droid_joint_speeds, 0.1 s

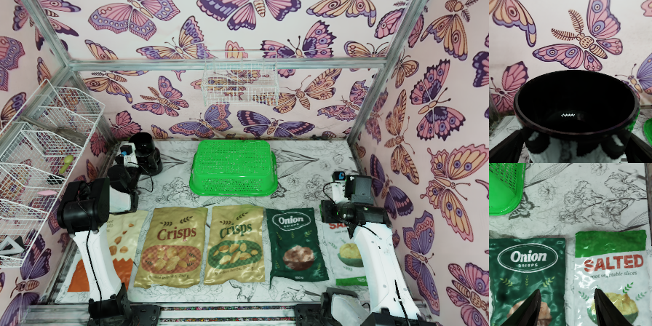R joints -9 61 50 -46 -5 -8, 275 -333 174, 54 0 -84, 1 -100 1, 55. L joints 9 129 59 70 14 1, 562 356 134, 100 -8 1, -8 -100 -1, 94. Camera -112 -54 895, 63 0 -78, -1 -100 0

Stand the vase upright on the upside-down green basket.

[0.00, 0.00, 0.00, 0.00, 0.00, 0.00, 0.40, -0.01, 0.04, 0.08, -0.05, -0.01, 0.00, 0.00]
